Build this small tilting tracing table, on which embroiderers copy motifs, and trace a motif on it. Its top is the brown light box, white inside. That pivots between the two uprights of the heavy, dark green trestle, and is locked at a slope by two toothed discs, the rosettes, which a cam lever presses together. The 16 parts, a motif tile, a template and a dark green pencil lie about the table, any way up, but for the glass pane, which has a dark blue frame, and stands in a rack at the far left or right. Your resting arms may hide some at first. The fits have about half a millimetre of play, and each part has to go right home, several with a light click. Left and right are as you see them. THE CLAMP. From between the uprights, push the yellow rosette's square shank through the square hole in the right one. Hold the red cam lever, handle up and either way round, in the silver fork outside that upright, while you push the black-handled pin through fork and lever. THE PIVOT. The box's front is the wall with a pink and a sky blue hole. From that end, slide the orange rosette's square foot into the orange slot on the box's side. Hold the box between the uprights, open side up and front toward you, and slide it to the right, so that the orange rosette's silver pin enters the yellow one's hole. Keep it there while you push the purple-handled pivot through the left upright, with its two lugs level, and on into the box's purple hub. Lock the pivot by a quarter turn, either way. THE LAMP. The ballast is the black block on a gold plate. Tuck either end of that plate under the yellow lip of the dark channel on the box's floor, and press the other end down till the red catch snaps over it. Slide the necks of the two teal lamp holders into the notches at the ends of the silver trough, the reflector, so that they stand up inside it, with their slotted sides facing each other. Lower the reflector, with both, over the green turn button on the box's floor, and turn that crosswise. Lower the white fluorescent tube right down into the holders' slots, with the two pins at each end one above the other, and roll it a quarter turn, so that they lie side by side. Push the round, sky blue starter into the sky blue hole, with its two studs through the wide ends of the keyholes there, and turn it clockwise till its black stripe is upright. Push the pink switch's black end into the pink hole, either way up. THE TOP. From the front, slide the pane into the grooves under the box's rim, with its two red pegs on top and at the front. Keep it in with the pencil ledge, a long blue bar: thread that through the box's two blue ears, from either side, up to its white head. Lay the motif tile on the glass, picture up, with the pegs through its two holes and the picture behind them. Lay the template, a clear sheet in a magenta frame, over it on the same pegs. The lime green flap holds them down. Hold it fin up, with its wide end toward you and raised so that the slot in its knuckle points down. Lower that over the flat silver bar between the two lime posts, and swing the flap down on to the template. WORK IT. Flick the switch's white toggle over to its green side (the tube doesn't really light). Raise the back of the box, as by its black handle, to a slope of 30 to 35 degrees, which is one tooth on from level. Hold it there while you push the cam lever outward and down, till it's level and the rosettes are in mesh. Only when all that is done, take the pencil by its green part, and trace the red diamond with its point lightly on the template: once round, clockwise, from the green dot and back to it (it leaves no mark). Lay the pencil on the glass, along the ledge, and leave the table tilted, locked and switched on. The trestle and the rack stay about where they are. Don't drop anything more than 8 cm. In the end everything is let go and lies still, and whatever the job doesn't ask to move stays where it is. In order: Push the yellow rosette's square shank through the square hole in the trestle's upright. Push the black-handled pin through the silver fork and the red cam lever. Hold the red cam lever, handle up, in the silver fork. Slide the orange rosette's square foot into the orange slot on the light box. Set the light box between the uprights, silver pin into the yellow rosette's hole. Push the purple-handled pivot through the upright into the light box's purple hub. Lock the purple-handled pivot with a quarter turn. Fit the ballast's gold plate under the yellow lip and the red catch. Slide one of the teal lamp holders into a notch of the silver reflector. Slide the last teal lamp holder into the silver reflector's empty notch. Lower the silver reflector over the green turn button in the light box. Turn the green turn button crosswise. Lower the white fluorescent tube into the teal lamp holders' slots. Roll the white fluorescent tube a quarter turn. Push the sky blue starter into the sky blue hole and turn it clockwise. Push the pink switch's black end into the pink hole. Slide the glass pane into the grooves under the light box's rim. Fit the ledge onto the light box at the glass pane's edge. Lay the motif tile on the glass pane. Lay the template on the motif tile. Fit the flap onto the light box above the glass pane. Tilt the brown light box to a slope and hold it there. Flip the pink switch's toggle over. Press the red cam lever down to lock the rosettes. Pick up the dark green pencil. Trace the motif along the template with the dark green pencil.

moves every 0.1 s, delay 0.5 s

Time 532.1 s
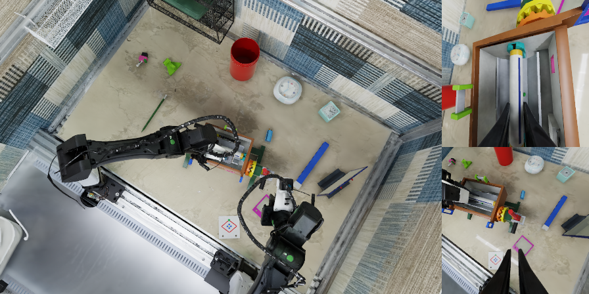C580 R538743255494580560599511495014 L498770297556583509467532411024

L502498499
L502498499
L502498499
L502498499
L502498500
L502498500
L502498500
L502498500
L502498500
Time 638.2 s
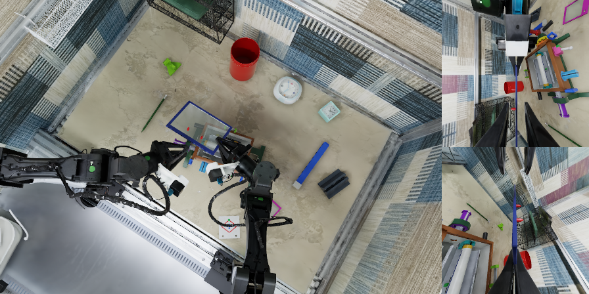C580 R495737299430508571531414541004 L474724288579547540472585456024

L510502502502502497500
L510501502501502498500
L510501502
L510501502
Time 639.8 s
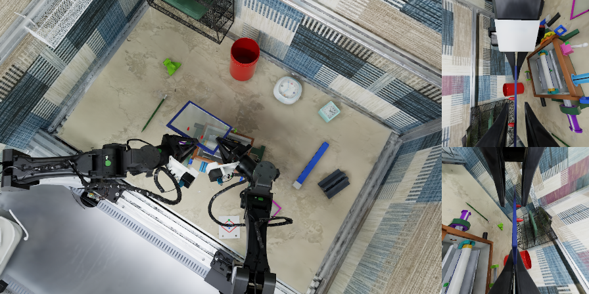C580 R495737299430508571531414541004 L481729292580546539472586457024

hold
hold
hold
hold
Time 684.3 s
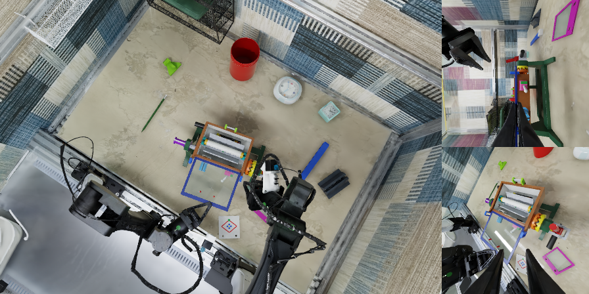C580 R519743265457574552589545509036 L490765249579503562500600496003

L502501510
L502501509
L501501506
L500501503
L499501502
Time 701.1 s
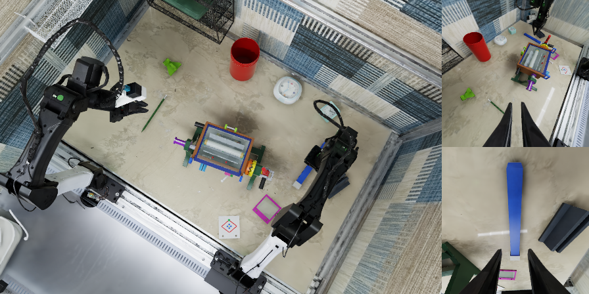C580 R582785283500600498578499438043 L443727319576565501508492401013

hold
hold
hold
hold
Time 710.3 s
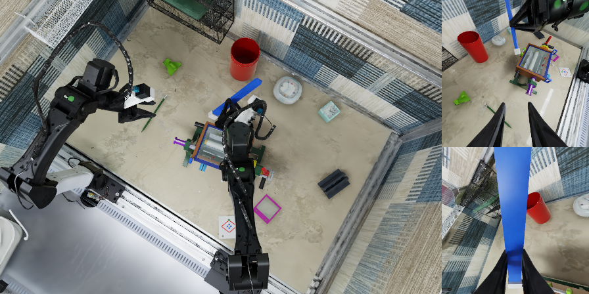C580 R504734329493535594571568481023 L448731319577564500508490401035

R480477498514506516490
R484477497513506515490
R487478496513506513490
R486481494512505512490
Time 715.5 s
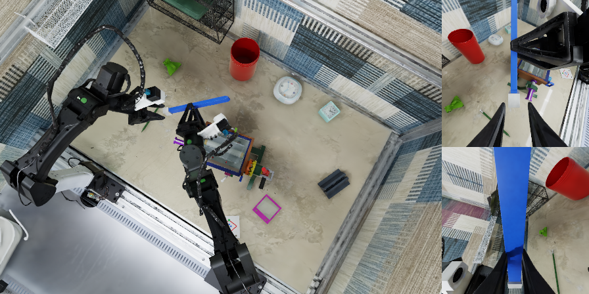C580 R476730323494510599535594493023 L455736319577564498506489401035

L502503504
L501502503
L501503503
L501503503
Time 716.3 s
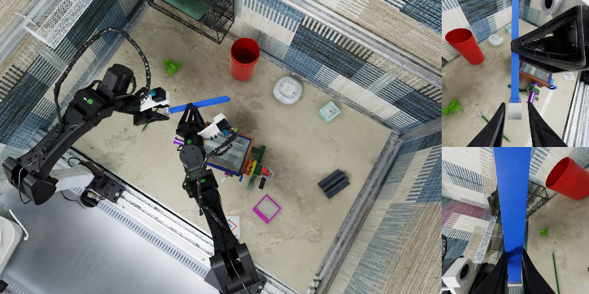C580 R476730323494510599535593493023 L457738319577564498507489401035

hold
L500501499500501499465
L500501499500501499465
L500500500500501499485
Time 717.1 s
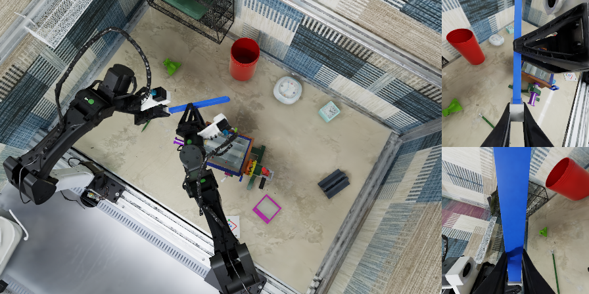C580 R476730323494510599535593492023 L458739320577564499508489401016

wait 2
R500500500500500501516
R500500500501500501516
R500500500501500501514
L500497499
R500503500 L500496500
R500503500 L500496500
R500503500 L500496500
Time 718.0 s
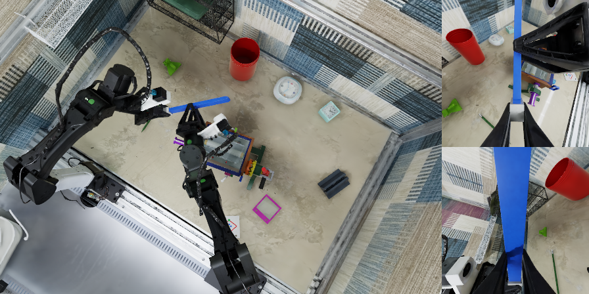C580 R476730323494510599535594493037 L458740320577564498507489401016

R500503500 L501496499
R500502500 L501496500
R500502501 L501496500
R500502501 L501496500
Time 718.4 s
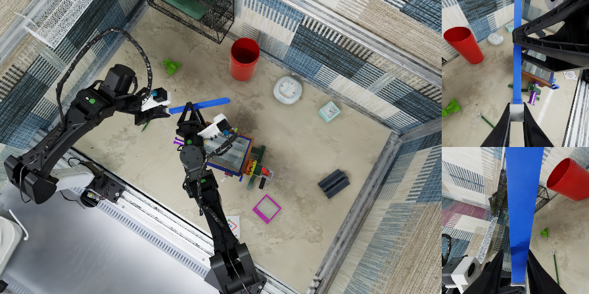C580 R476730323494509599534594494037 L458740320576565498507489401016

L501497500
R500502501
hold
R500502501
hold
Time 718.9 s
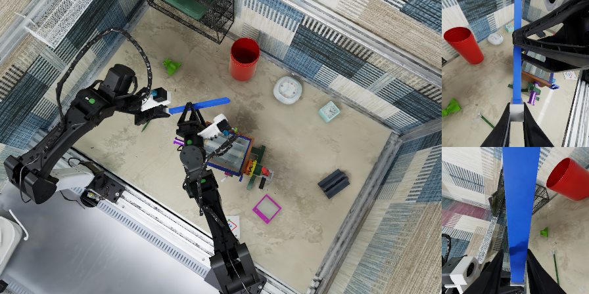C580 R476730323494509599534594494037 L458740320576564498507489401016

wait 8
R501502489499500499511
R502502478499500499511
R502504463499500497506
R502497454500500496500
R503492459502501495500
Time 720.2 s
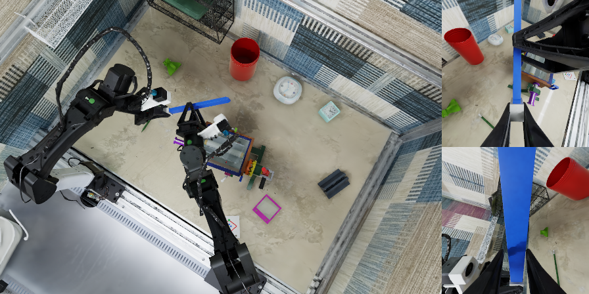C580 R476730323494509599534594494037 L458739320577564498506489401016

R504498462501501488500
R503510464498501481500
R503519464496500477500 L485499504503500502490
R503520466496500476500 L471498509505501504490
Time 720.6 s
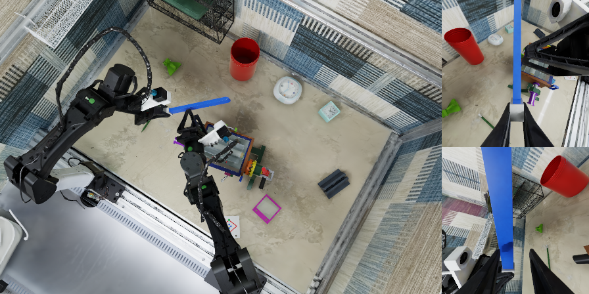C580 R476734317493513599536593491048 L458739320577564498506489401016

R506514474498501480500 L468499509505502505490
R507514475498500480500 L463506508505505508490
R507515475498500479500 L461515503504508510490
R507514476498500480500 L463518502503507510490
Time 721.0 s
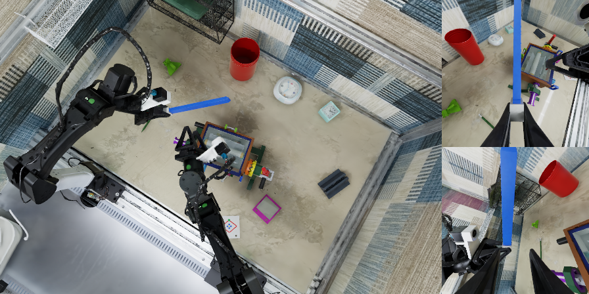C580 R475735304491514599545589492048 L458739320577564498506489401016

R507515476498499479500 L462523495500509513490
R508516475498499478500 L460525489498511515490
R509515478498500481500 L464524488497510514490
R509517476498499479500 L461526481494510516490
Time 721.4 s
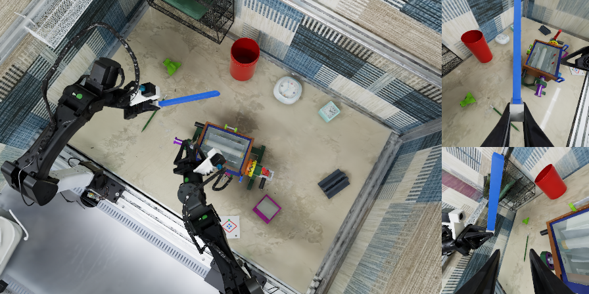C580 R474741295491519598561579490048 L449736325575566504508498400016

R510519475498499477500 L460527474492511518490
R509516479499499481500 L467524476491509516490
R510516479499499480500 L467526472491511516490
R511516479499499479500 L465529468490513516490
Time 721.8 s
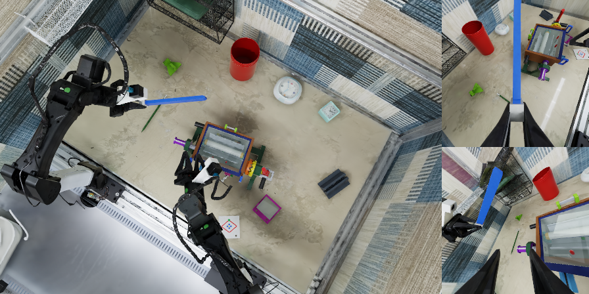C580 R475747287491523597576564491048 L436739326569573504501505400016

R511514480499499481500 L467528470490511514490
R511515480499498481500 L469536468491512513490
R513517479499498480500 L471543466493513511490
R512517481499498481500 L474540469494512509490
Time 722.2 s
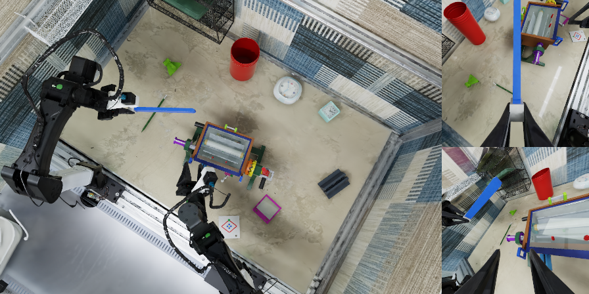C580 R476753281492526596585552493048 L429742322561579499494504400016

R512518481499498480500 L481540471498511507490
R512516483499498481500 L488538475500511505490
R512516483499498482500 L491538476500510504490
R510511487500500486500 L492529482499507504490
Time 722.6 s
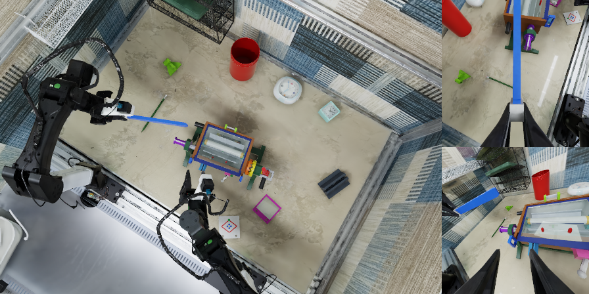C580 R478758274492529595594535497048 L421750316552585492482501402016

R510510488500500486500 L498521485498505503490
R510511488500500486500 L502516485497504503490
R512511488500500487500 L504515483495503504490
R511510490500500488500 L502515483494501504490
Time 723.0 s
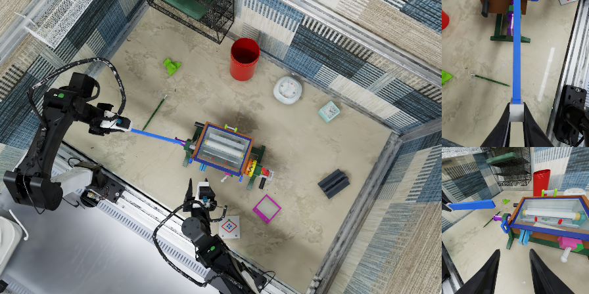C580 R480764268493532594598519501048 L417760310549586490474503403016

R510508491500500489500 L500515483493500504490
R509507492500500491500 L498514484493499505490
R508505494500501493500 L499513484492499505490
R507503497500502495500 L500512485492499505490
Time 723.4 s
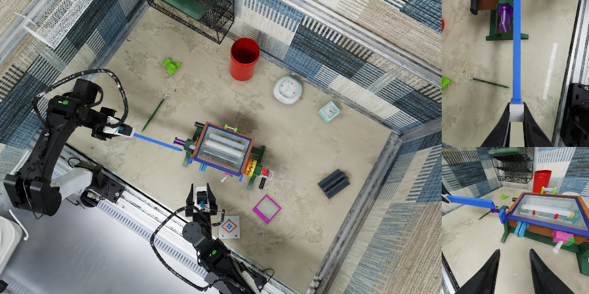C580 R481767265493533594600508504048 L419763309549587491469509405016

R506502498500502496500 L500513485492499505490
R506501498500502497500 L497513486492498505490
R505501498500502497500 L494513487492498505490
R505501498501502497500 L492512487492498505490
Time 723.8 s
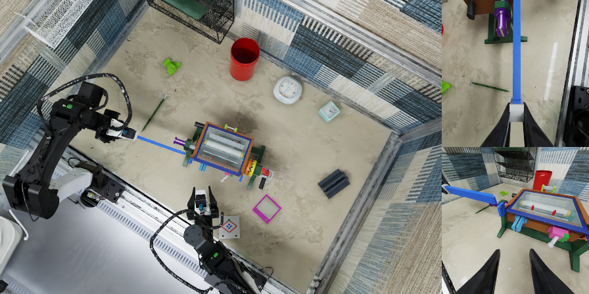C580 R483769263494534594600501506048 L421764308550586492468509406016

R504500499 L492512487493499505490
R503500499 L492512487493499505490
R502499500 L492512487493500505490
L492510489493500505490
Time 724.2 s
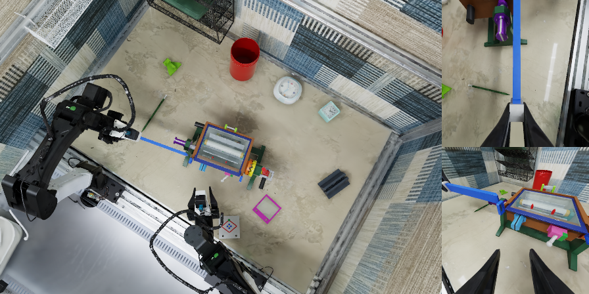C580 R483770263495535594600499506048 L424764307550586491468509406016

L494507491495500504490
L496505493496500503490
L498503496497500502490
L499501498
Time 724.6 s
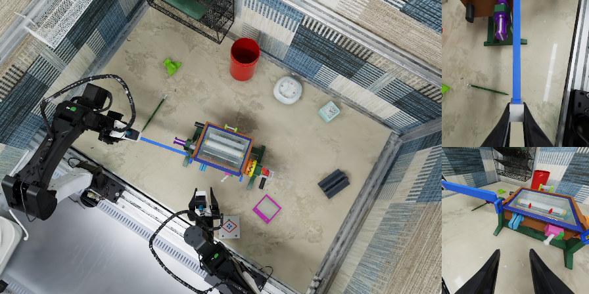C580 R484770263497534594600497504048 L423765306549587490468507405016

hold
hold
hold
hold
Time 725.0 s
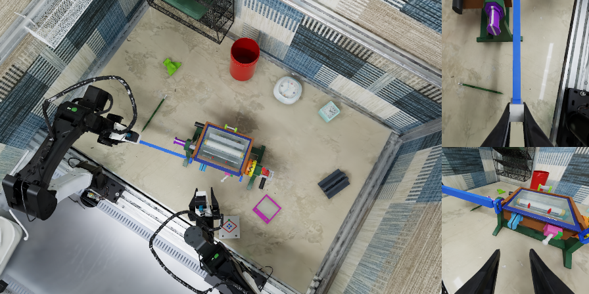C580 R485770262497534594600496504048 L422766304546588487468503405016

hold
hold
hold
hold
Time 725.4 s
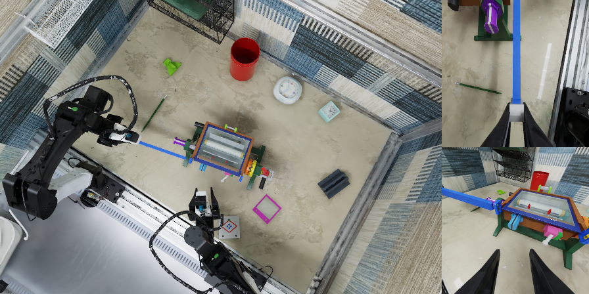C580 R484769263497534594600497504048 L421767303546588486469501405016

L502499501
L504499500499501500490
L505499500
L506498501
L506496502500500499490
L506496502
L505496504
L504496504
L503496504
L503496505
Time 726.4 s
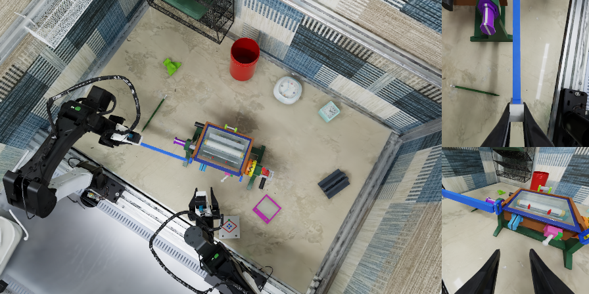C580 R484769263497534594600497504048 L423767302545588483467498406016

L503496505
L503496504
L502497503
L502498502
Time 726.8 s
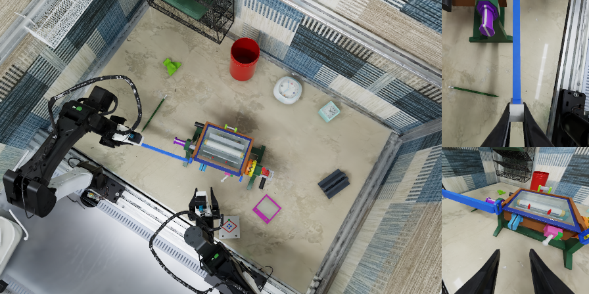C580 R484769263497534594600497504048 L423768302544588482467497405016

hold
hold
hold
hold
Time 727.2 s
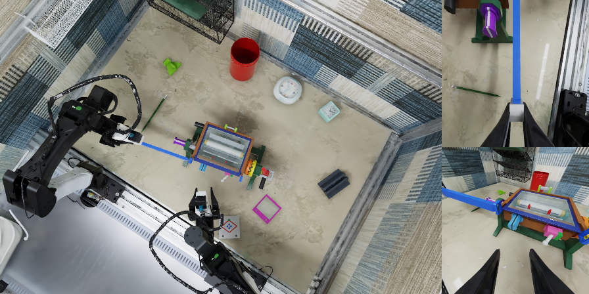C580 R484769263497534594600497504048 L424767303545588484468499405016

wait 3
L500500498500501500490
L500500498
hold
L500500499
L502500498
L503500498
L504500498
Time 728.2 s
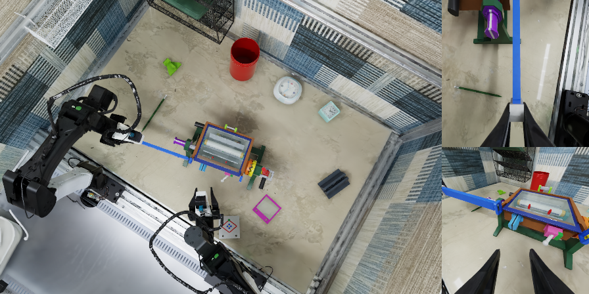C580 R484769263497534594600497504048 L424766303545588484467500405017

L504500499
L504500499
L504500499
L504500499
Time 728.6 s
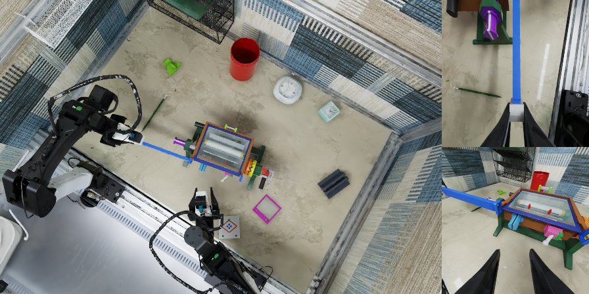C580 R484769263497534594600497504048 L424766303545588483467499406017

L504500499
L504500499
L505499499
L507499498
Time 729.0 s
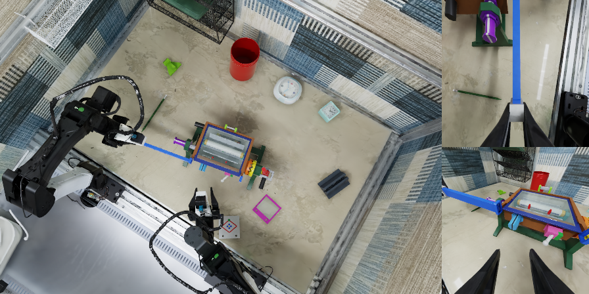C580 R484769263497534594600497504048 L426766302545588483466499406017

L507500498
L507500497
L507500496501500499490
L505500497
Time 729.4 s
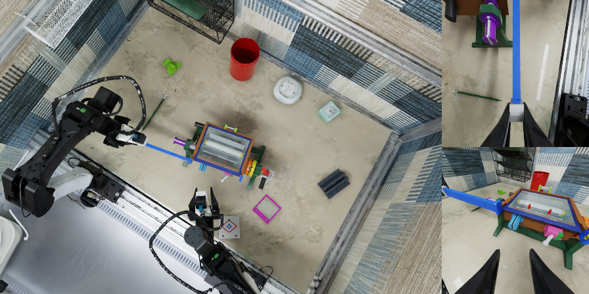C580 R484769263497534594600497504048 L427766302545588483467499406017

L502500498
hold
hold
L500500498
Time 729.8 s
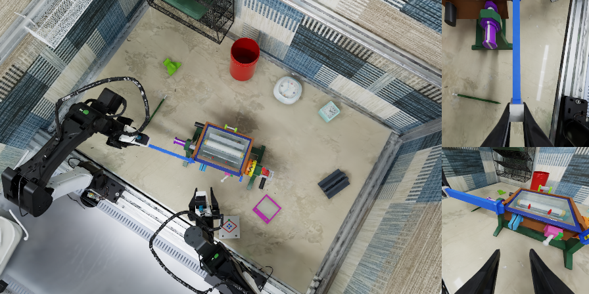C580 R484769263497534594600497504048 L430766301545588483466499406017

L500500498
L499500498
L499501498
hold
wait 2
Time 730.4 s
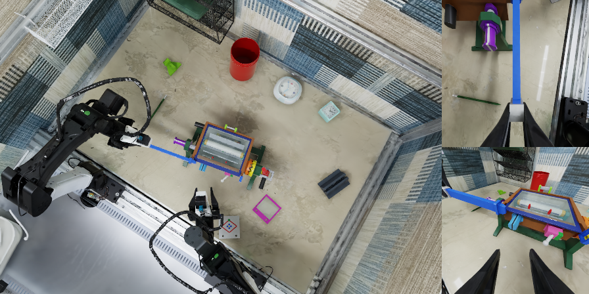C580 R484769263497534594600497504048 L430766301545588483466499406017

hold
hold
hold
L505500498
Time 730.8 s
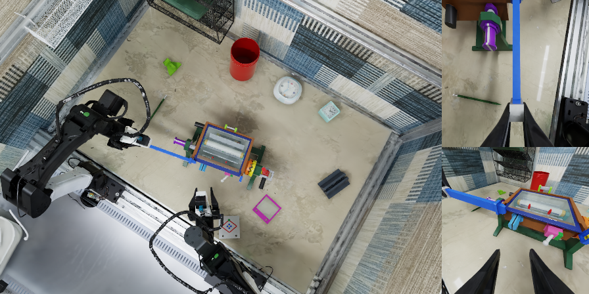C580 R484769263497534594600497504048 L430766300545588484467499406017

L510500498499499499490
L514500497
L516500496
L517499496
L518500496
L519500496
L519500496
L519500496
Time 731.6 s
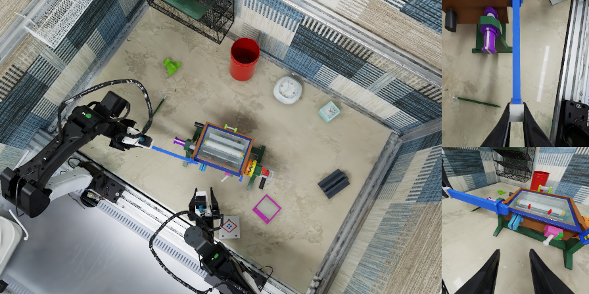C580 R484769263497534594600497504048 L432766299546587484467500406017

L519499496
L519499496
L520499496
L520498496
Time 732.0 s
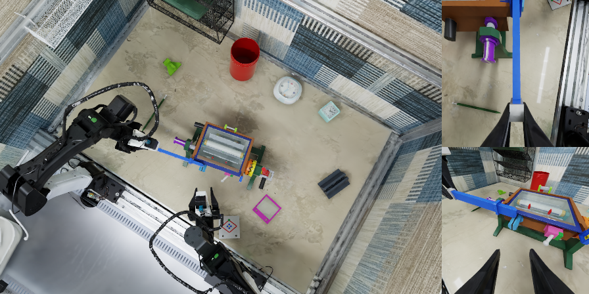C580 R484769263497534594600497504048 L437766297546587484467500406017

L520498496
L520498497
L520498497
L520498496
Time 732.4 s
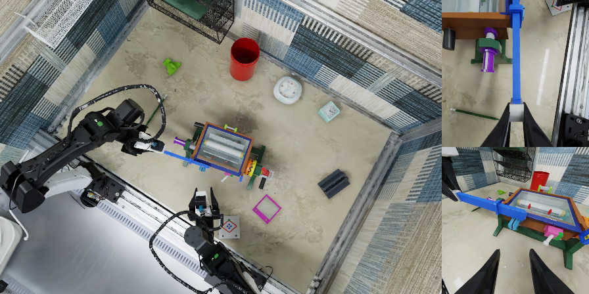C580 R484769263497534594600497504048 L443766295546587483468499405016

L520498496
L521498496
L521498496
L522498495
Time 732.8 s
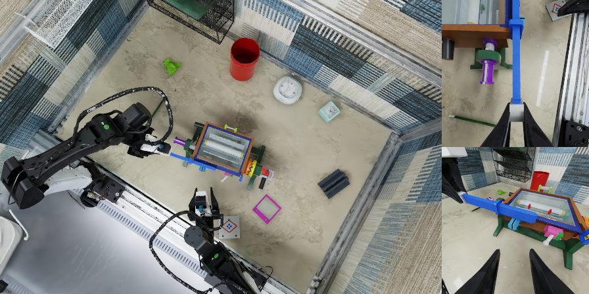C580 R484769263497534594600497504048 L447766294546587483468499405016

L522499495500500500490
L522498495
L521499495
L517498496
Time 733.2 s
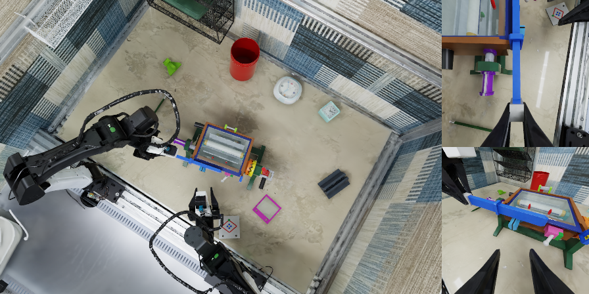C580 R484770263497534594600497504048 L452766292546587483468499405016

L516499497
L515499497
L517499496
L515499496
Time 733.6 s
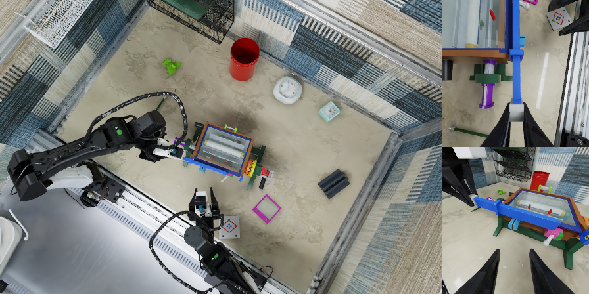C580 R484770263497534594600497504048 L457766290546587483468499405016

L515499496500501499490
L515499496
L515499496
L513499496
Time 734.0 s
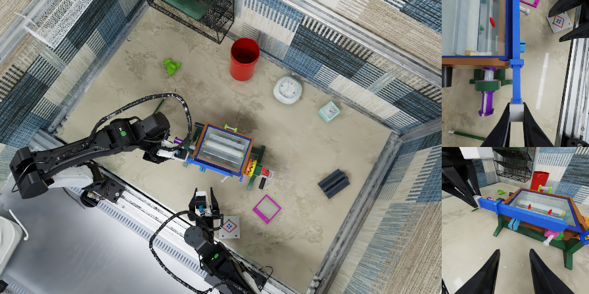C580 R484770263497534594600497504048 L460766289545588483468499405016

L511499497
L509499498
L509499498
L509499498
